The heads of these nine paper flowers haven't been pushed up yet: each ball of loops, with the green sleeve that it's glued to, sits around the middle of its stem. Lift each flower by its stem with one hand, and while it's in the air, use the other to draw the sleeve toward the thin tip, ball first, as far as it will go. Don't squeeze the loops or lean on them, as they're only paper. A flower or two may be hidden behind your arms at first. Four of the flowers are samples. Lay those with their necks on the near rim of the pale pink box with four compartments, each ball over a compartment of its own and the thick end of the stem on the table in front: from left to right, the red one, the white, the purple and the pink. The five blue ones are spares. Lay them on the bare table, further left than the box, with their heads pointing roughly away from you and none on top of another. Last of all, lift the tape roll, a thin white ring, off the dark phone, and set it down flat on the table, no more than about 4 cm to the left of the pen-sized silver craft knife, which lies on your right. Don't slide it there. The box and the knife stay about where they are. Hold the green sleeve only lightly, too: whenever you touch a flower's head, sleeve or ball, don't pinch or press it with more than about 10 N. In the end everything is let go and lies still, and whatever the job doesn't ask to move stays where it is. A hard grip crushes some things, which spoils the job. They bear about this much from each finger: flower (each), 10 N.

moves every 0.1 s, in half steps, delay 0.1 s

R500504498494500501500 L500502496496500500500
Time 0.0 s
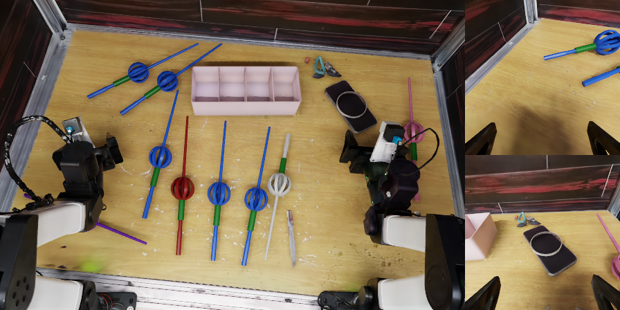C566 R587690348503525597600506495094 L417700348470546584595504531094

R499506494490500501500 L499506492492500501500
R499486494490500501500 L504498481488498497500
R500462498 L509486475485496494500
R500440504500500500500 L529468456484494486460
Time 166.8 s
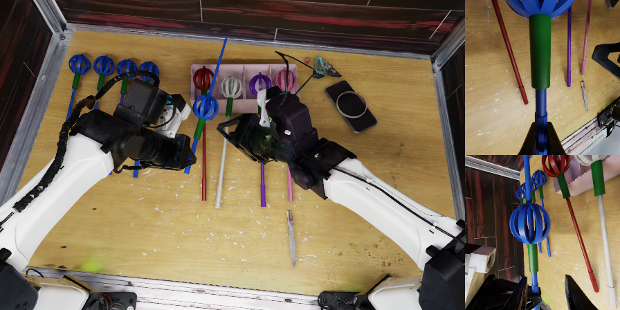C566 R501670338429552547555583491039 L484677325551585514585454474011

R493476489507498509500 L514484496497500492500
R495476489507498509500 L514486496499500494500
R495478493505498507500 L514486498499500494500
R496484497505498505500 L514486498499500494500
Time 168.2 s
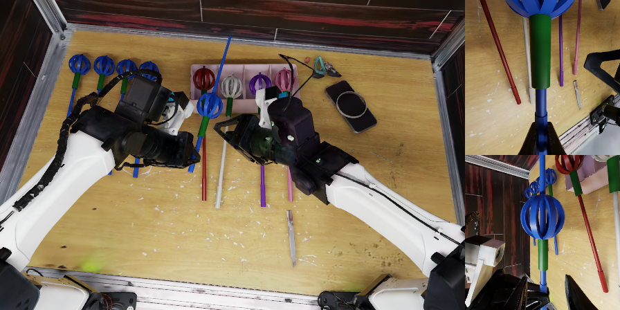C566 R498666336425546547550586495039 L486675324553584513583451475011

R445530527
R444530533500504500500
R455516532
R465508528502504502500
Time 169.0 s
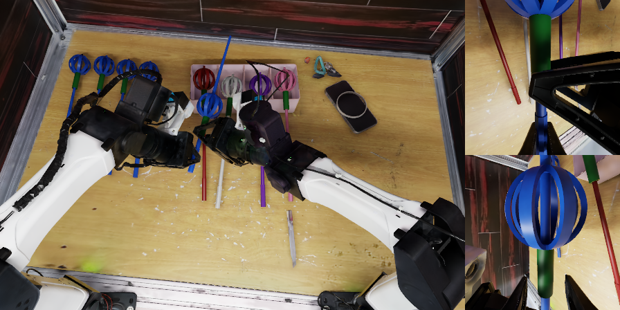C566 R488673337424548545551586495039 L486675324553584513583451475011

R494500519502504498490
R494500517502504498490
R496502515502504498494
R499506506
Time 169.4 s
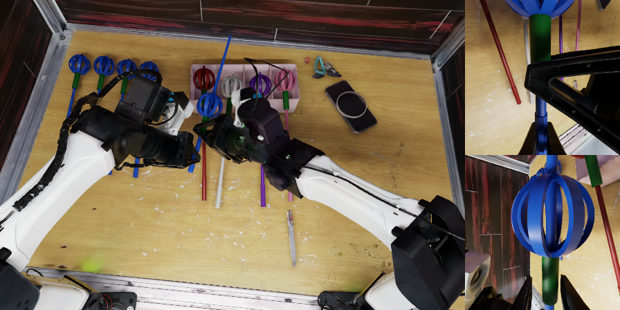C566 R487672339425547546551586495030 L486675324553584513583451475011

R500506504
hold
R500500500500500500484
R500500500500500500484
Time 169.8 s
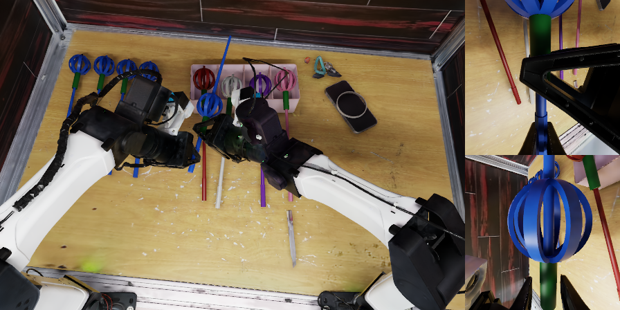C566 R487672340426548547551586494022 L486675324553584513583451475011

R500502500498500500491
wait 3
R500498502 L498500498
R500498504500498500500 L497500494
R504498514 L496502484
R505496522 L493502475
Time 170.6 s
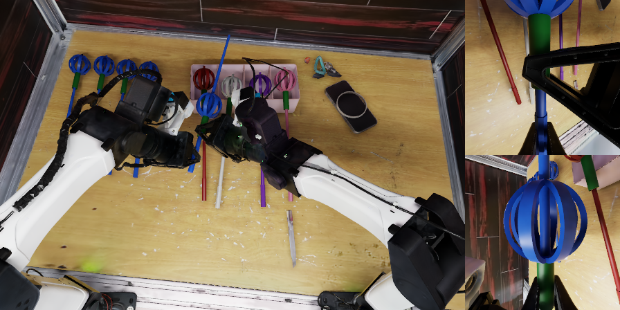C566 R487673340426549546552585494015 L486675324553584513583451475011

R508494533 L491502463
R513492541 L491500459
R516492546 L492502453
R516494546 L490504453
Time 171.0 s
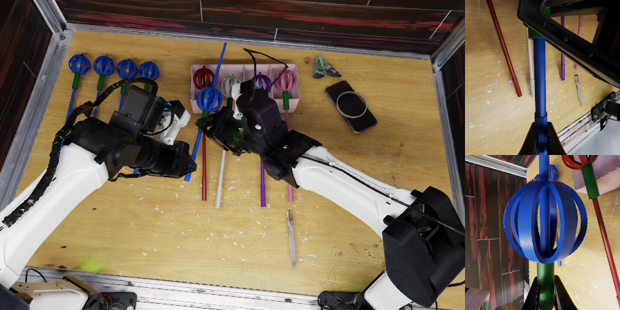C566 R488672345426548546551586493015 L484675318553584512583451475011

R514494547 L490504453
R513496545 L490504455
R515496540 L493504459
R514498537 L493504463
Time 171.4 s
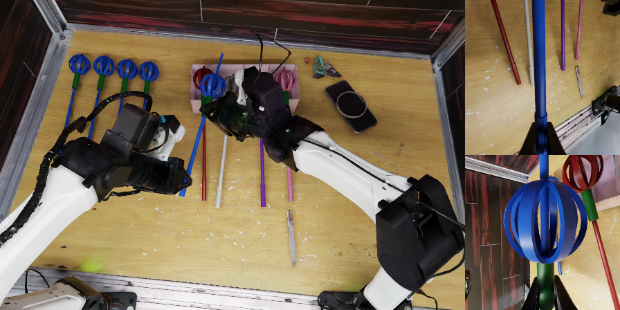C566 R490671353425548547551586494015 L482676310553584513583451475011

R514498529 L497504472
R511500523 L497504478
R508502515 L498504486
R507504509 L499504490
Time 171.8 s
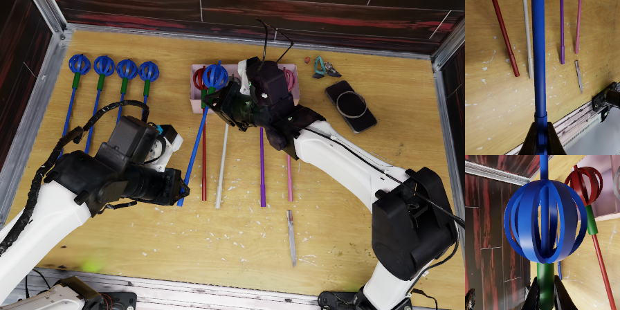C566 R491670357425548546551586494015 L481676306554583513583451475011

R507504507 L499504492
R509504507 L499504492
R509504507 L499504494
R509504505 L500504496
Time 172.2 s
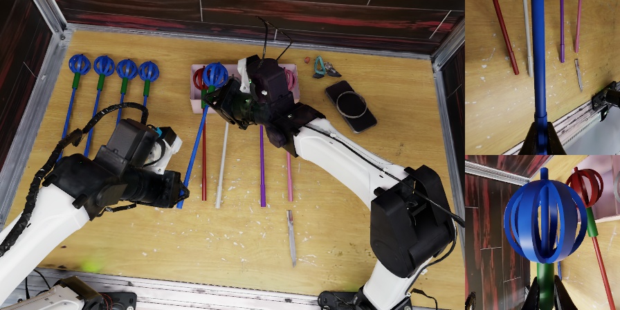C566 R491670358425548546551586495015 L481676305554583513583450475011

R509504505 L500504496
R509504505 L500504496
R507504505 L498504496
R507504505 L498504496
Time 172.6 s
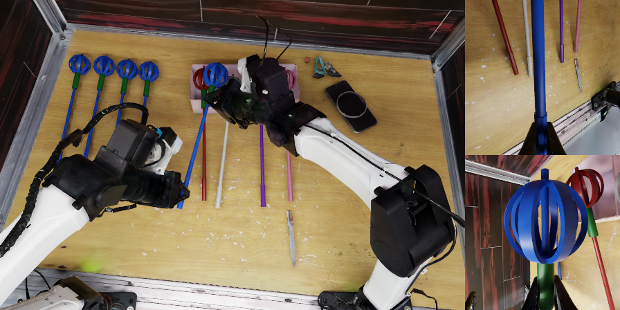C566 R491671358425548545551586495015 L482676305554583513583450475011

R507502505 L498504496
R504502503 L498504496
R504500503 L498504496
R502500504 L498502496
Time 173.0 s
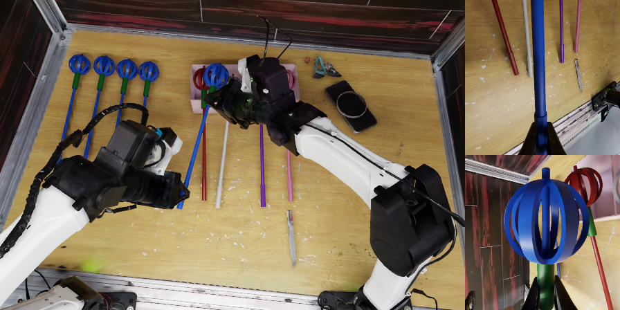C566 R491671358424548544551586495015 L482676305554583514583450475011

R502500504 L498502496
R502500504 L498502496
R502500504 L498502496
R502500504 L498502496
R502500504 L498502496
L498502496
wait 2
R502498504500502500535
R504498502500502500535
R501498494500500502520 L503498506
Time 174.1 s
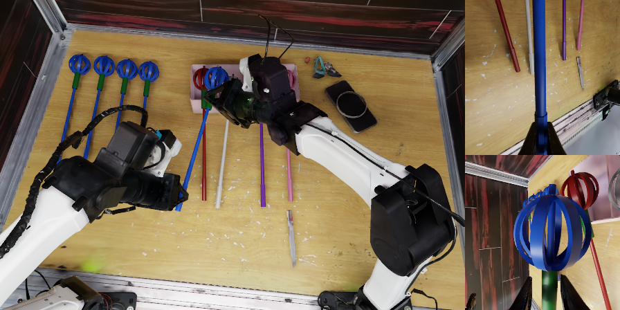C566 R493671359426548546552585494039 L481677304552584511584451476011

R492496483498494502500 L507492511505500495500
R503492471498492502500 L508490513505500495500
R514488462496492500500 L508492513505500495500
R531498442491494495500 L496494517507496505500
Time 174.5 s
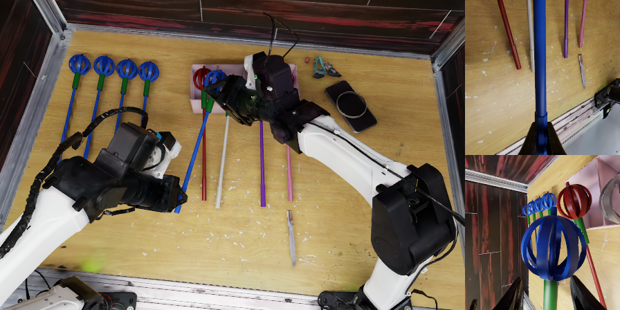C566 R495671361428549549552585493049 L480677304552585511584452475011

R541502421489496489500 L482496518508494515500
R541530386481502472500 L461488541514488535500
R536560365472506455500 L445476561518484548500
R530588345467510429500 L433476597521478560500
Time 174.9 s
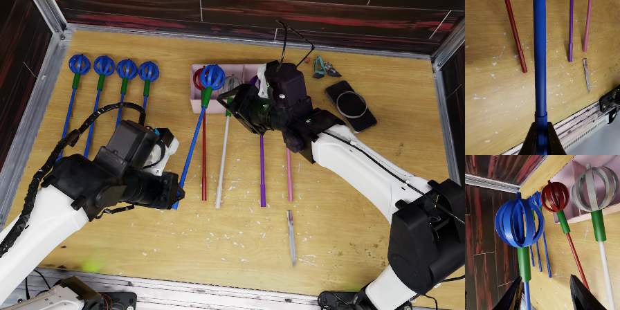C566 R503673352435557550559579486049 L478674308544588518589461476011

R524604330465508408500 L425488616522474566500
R521596340477506392500 L422528624515470559500
R522574362490504384500 L421562626510470551500
R512564396505498393500 L426598602503472540500
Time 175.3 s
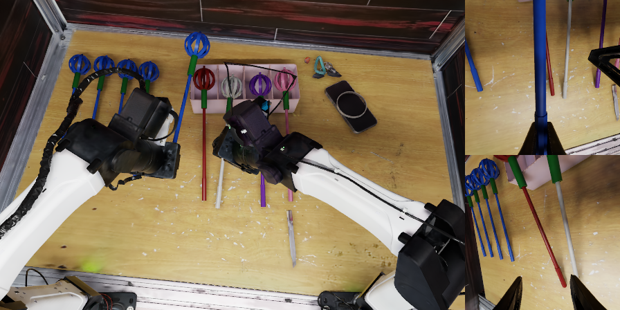C566 R499684330466583544587545481049 L470676325518594528598486484011

R513570410510494400500 L440612584499478528500
R525572426508494420500 L456604554498484518500
R527558442507494441500 L463596531496488515500
R530536462503498461500 L474564517499492510500
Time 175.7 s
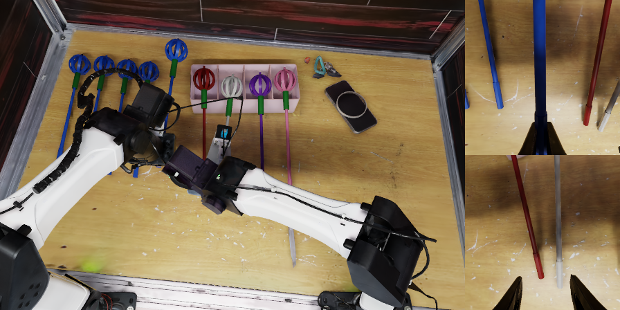C566 R495693320495588548598512487049 L464691333506596526600496492011

R525520475501498476500 L481542512501494508500
R519510477498500484500 L483522512501494508500
R515508476497498488500 L483516510501494508500
R515508474495498489500 L481516506499494508500
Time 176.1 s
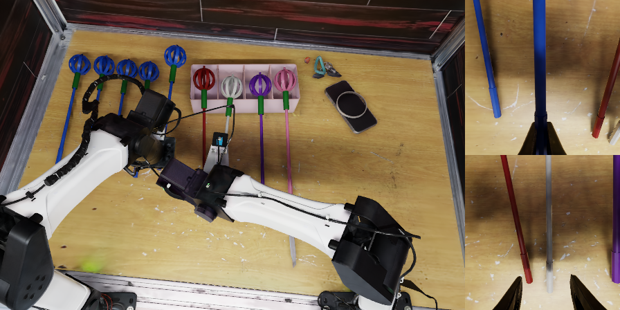C566 R497696319503586551599504487049 L464696334505596526600497493011

R513508472495498489500 L480516504497496508500
R513510472493498489500 L480516502497494508500
R513510472493498489500 L480516500497494508500
R511508474495498491500 L484514500497496508500
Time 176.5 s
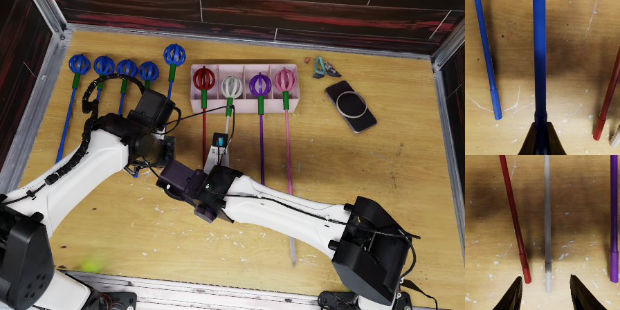C566 R497696319505586551599502487049 L463697335504596527600497493011

R508506483495498495500 L488510499497496504500
R507504491 L494504499
R506504497 L496502498
R504502498
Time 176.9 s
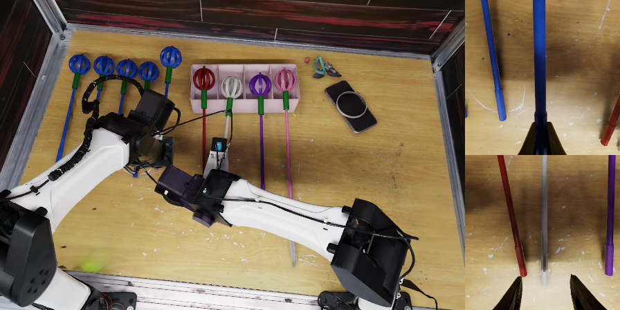C566 R498696316506587549599499488049 L461698335501597526600500494011

R504502500
R502502500
hold
hold
R504502500
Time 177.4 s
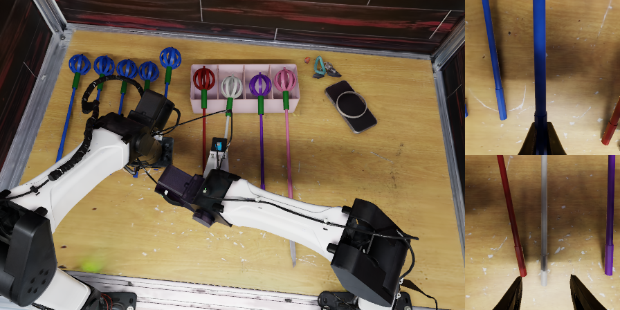C566 R498697316507587549599499488050 L461698335501597525600500495011

R502502500
hold
hold
hold
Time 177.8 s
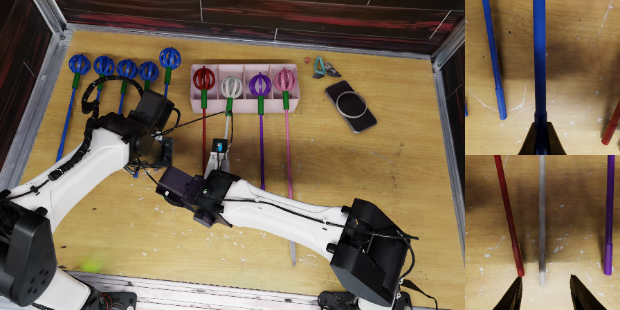C566 R499697316507587549599498488050 L461698335501597525600500495011

R494502501500500502479 L505506507504500498500
R490508503502500504479 L508512513508500497500
R489524505503502506489 L508534515508500497500
R489540507503502506500 L507558511506502497500
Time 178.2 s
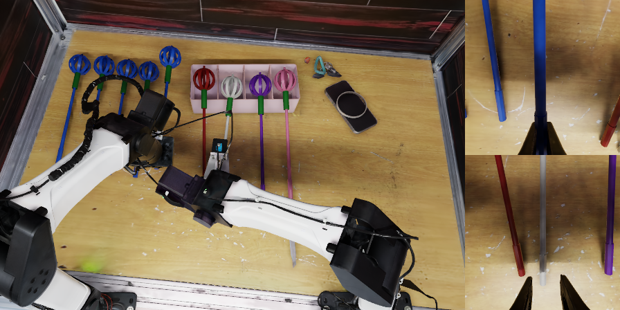C566 R498698316506587549599499488029 L461699336502596527600499495011

R489558507 L503574506502502500500
R489568505 L502576502
R489572505500502500500 L502558502502502500500
R491568505 L500542502502502500500
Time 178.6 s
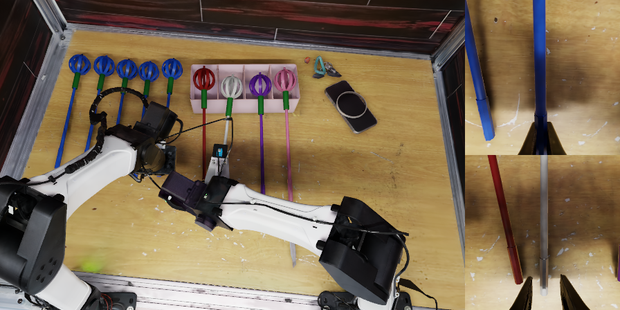C566 R498705316506587549599499488029 L461710334501597524600500495011

R491550505 L503522508
R496540502500502500500 L503512506
R494524503 L502506504
R495516505 L500506502
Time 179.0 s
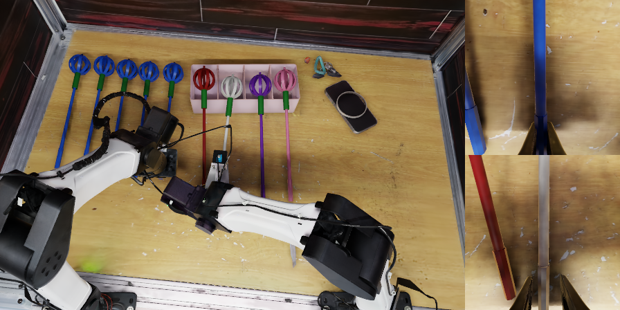C566 R498712316507587548599498488029 L461714335501597525600500495011

R495512505 L500506500
R494510503 L500506498
R494510503 L500506498
R494510503 L500504498
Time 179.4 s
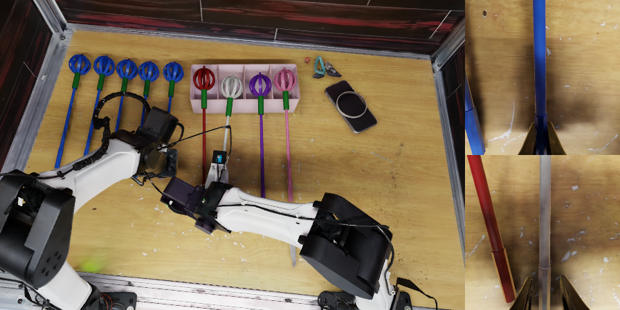C566 R498712316508587548599498488029 L461714335501597525600500495011

R496508502
R496504502
R496498502
R496498502
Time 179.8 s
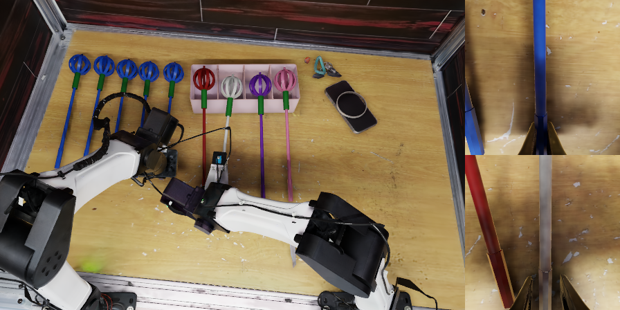C566 R498714316508587548599498488029 L461714335501597525600500495011

R498498502
hold
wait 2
R498498500502500500481 L500500500500500500516
R498498500502500500481 L500500500500500500516
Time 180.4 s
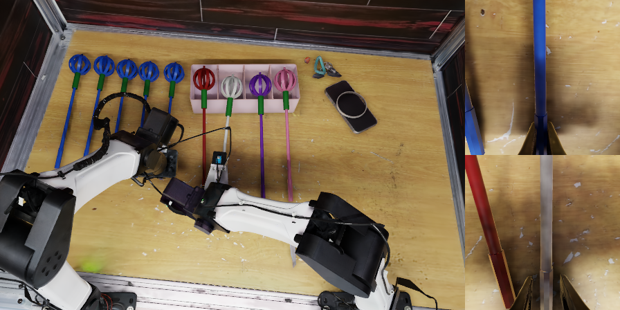C566 R498714316508587548599498487021 L461714335501597525600500494017

R498498502502500500489 L500500500500500500510
hold
hold
hold
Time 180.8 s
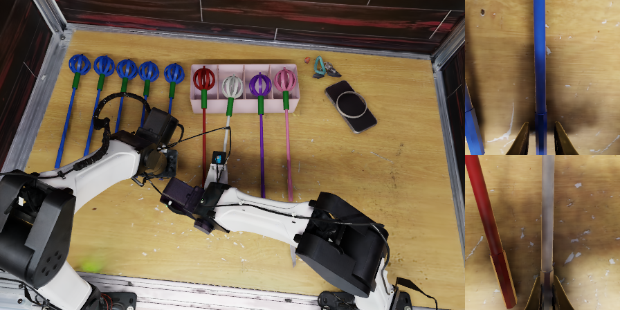C566 R498714316508587548599498487011 L461714335501597525600500494026

R500492502 L495492493496500502500
R500488502502498500500 L492482483492500503500
R505484505502494500500 L492456481492498503500
R509482509502490500500 L494428485
R516480514502488502500 L500400496
R522478513504484502500 L505384507508500497500
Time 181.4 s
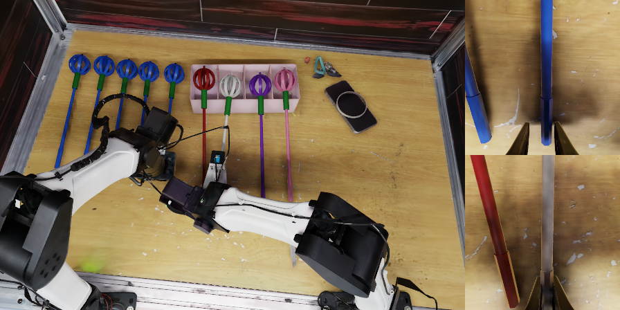C566 R497714317506587549600498490011 L460710332499598520600502494026

R530478516504484502500 L507398509510500497500
R530480516504482503500 L505422505508498497500
R526484513502482504500 L502450498
R526490511502484504500 L500466498
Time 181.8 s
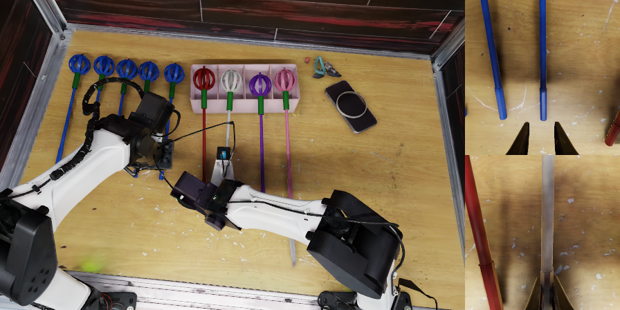C566 R502713319505586551600497495011 L460699334500597524600501494026

R517494506500486504500 L502470500
R512496503500490504500 L502470504506498497500
R506496499498492504500 L505468505507498495500
R506500497498494504500 L505468507507498495500
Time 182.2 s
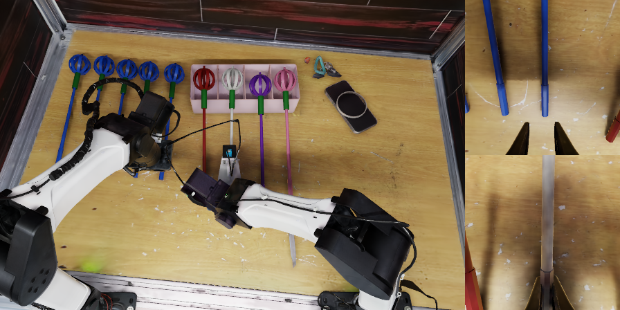C566 R505714321503586551600497499011 L460699333499598522600502494026

R505500495498496504500 L505470507507498495500
R507500493 L505480505506498497500
R507498493 L502494502
R507500493
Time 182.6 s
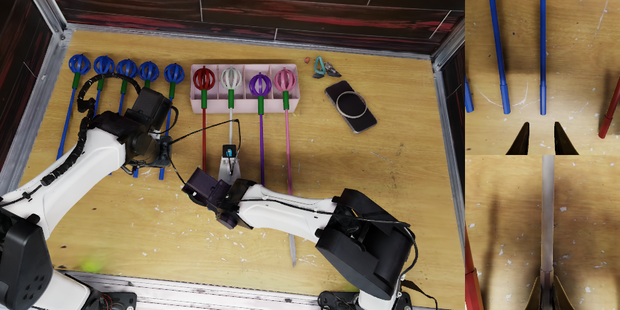C566 R505714321502585552600498499011 L460695334501597526600500495026

R507500493
R507500493
R505500493
R505500493
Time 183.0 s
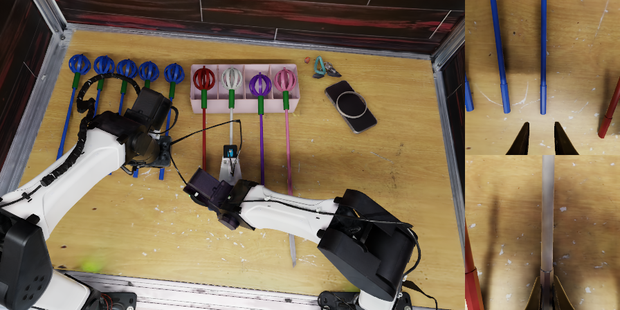C566 R505714321501585552600499500011 L460695334501597526600500496026

R503500496
R503500496
R502500496
R502500496
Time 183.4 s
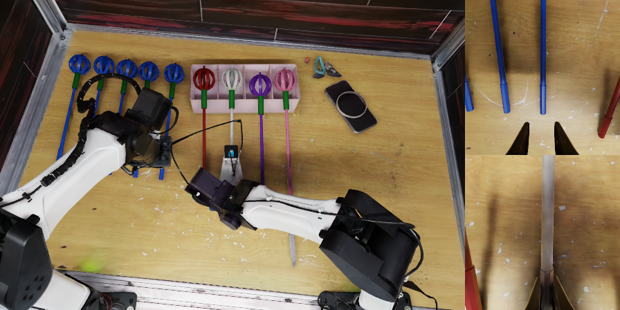C566 R506714321500586552600499500011 L461695334501597526600500496026

hold
hold
R502498498500500498516
R500496498500500498516
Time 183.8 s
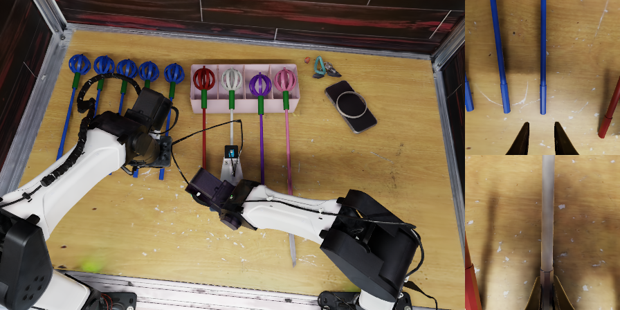C566 R506714320501586551600499501017 L461695334501597526600500496026

R504492498500500498510
R506490497500500498500
R507472495498498496500
R511456491497496492500
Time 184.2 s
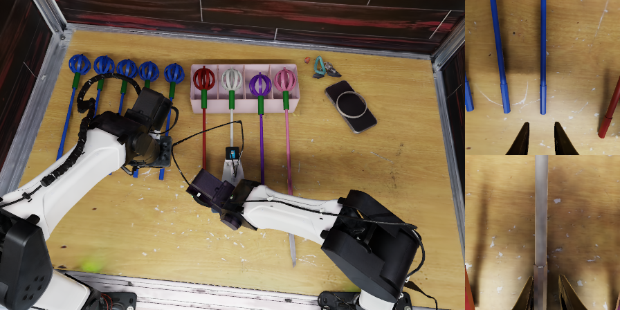C566 R507714319502587549600497501026 L461695334501597526600500496026

R524432499493490489500
R534412512490484487500
R557402541484480486500
R580406563478476485500
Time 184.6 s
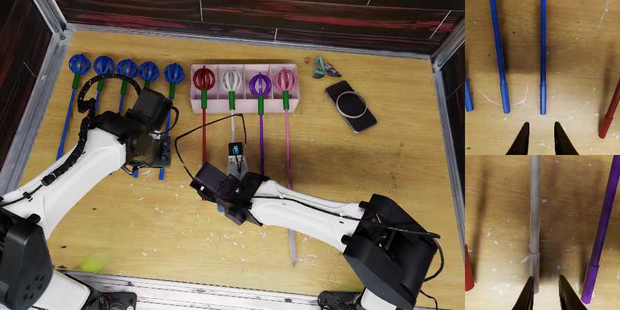C566 R512705319505590544599491506026 L461695334501597526600501495026

R605424584474472483500
R616442595470468484500
R623460598468464488500
R621474602467460494500
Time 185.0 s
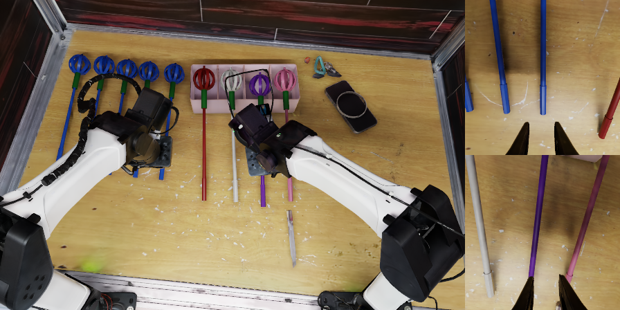C566 R531692334508594534598487513026 L461695334501597526600500496026

R621498602466454498500
R621516600466450500500
R619522600471448508500
R617522605477448513500
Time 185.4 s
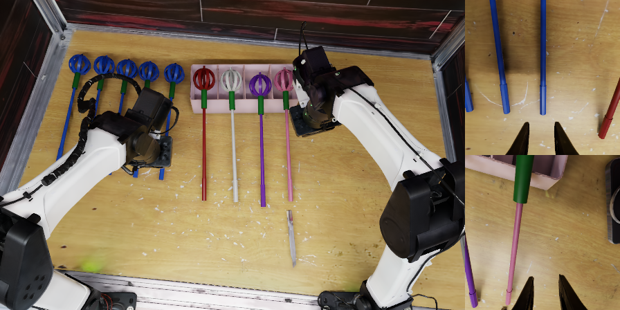C566 R557689355504598519595490529026 L461695334501597526600500496026

R605530600486452514500
R594536593492456515500
R565544571495466513500
R543544555497474510500
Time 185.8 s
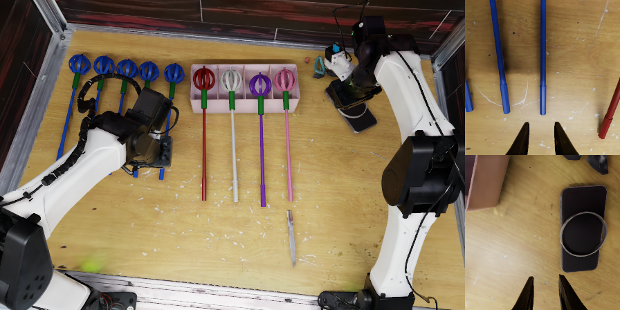C566 R576692370497599516591496542026 L461695334501597526600500496026

R514538531497480506500
R500530516497486506500
R493524509498492504500
R493518509498496504500
